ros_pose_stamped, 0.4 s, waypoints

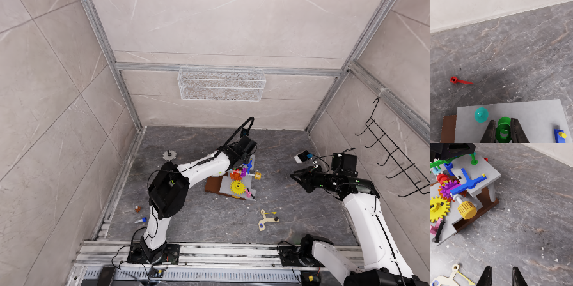R 259 -264 222, 59 45 -67, 61 -79 1, 20. L 407 -52 181, 71 -22 -66, -30 -95 -1, 15. Camera -119 83 849, 65 -1 -76, 1 -100 3
right_pose: {position: {x: 0.2589, y: -0.2642, z: 0.2224}, orientation: {x: -0.865, y: -0.298, z: -0.383, w: 0.128}}
right_gripper: {position: 0.0202}
left_pose: {position: {x: 0.4071, y: -0.0523, z: 0.1810}, orientation: {x: 0.902, y: -0.139, z: 0.405, w: 0.059}}
left_gripper: {position: 0.0151}

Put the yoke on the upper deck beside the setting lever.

right_pose: {position: {x: 0.2582, y: -0.2640, z: 0.2224}, orientation: {x: -0.864, y: -0.301, z: -0.383, w: 0.127}}
right_gripper: {position: 0.0196}
left_pose: {position: {x: 0.4096, y: -0.0523, z: 0.1826}, orientation: {x: 0.898, y: -0.129, z: 0.417, w: 0.054}}
left_gripper: {position: 0.0000}
